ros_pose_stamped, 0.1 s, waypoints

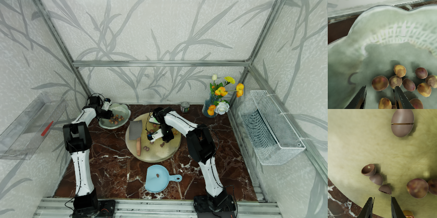R 344 -80 84, -3 -2 -100, 97 23 -3, 28. L 596 347 50, 53 -16 -84, -27 -96 1, 41. Camera -112 -62 888, 67 -1 -75, -3 -100 -2
right_pose: {position: {x: 0.3436, y: -0.0795, z: 0.0837}, orientation: {x: -0.621, y: -0.784, z: 0.016, w: 0.006}}
right_gripper: {position: 0.0285}
left_pose: {position: {x: 0.5955, y: 0.3468, z: 0.0496}, orientation: {x: 0.949, y: -0.131, z: 0.283, w: 0.046}}
left_gripper: {position: 0.0411}

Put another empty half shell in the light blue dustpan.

right_pose: {position: {x: 0.3477, y: -0.0777, z: 0.0737}, orientation: {x: -0.622, y: -0.783, z: 0.005, w: 0.003}}
right_gripper: {position: 0.0276}
left_pose: {position: {x: 0.5962, y: 0.3468, z: 0.0504}, orientation: {x: 0.949, y: -0.131, z: 0.281, w: 0.045}}
left_gripper: {position: 0.0405}
